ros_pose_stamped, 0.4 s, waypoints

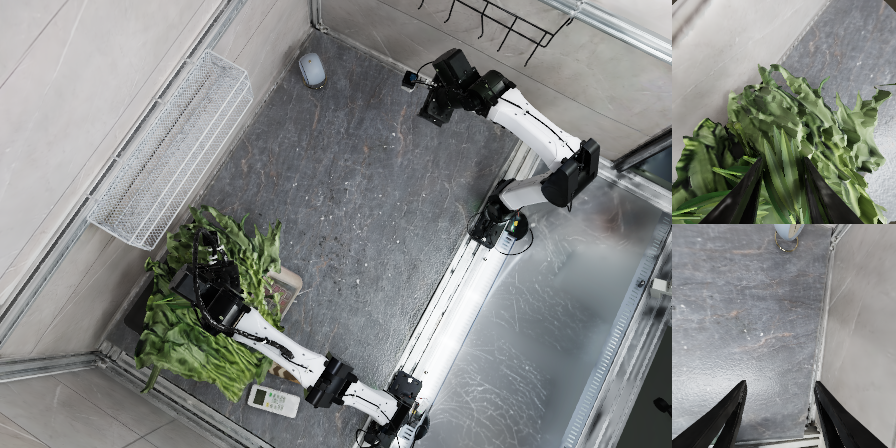R 318 -406 210, 46 -12 -88, 12 -97 20, 70. L 551 218 215, 47 -33 -82, -76 -62 -18, 42. Camera 235 199 1312, 11 -19 -98, -86 -50 0
right_pose: {position: {x: 0.3183, y: -0.4056, z: 0.2097}, orientation: {x: 0.966, y: 0.084, z: 0.231, w: 0.085}}
right_gripper: {position: 0.0702}
left_pose: {position: {x: 0.5513, y: 0.2182, z: 0.2153}, orientation: {x: 0.850, y: -0.431, z: 0.300, w: 0.044}}
left_gripper: {position: 0.0419}

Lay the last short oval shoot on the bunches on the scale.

right_pose: {position: {x: 0.3183, y: -0.4056, z: 0.2095}, orientation: {x: 0.966, y: 0.084, z: 0.231, w: 0.084}}
left_pose: {position: {x: 0.5727, y: 0.2249, z: 0.2157}, orientation: {x: 0.824, y: -0.458, z: 0.330, w: 0.051}}
left_gripper: {position: 0.0393}
